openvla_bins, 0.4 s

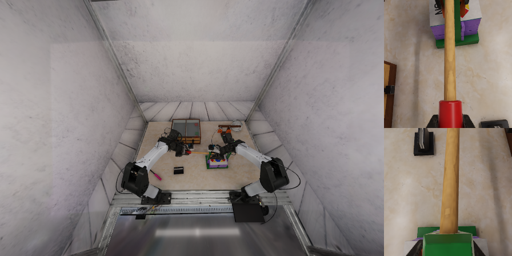R 148 213 830, -71 46 53, 0 -76 65, 41. L -33 185 810, 65 44 62, -5 84 -55, 20. Camera 902, 0 -65 -76

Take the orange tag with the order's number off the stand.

128 128 128 128 128 128 88 136 131 126 128 125 124 22
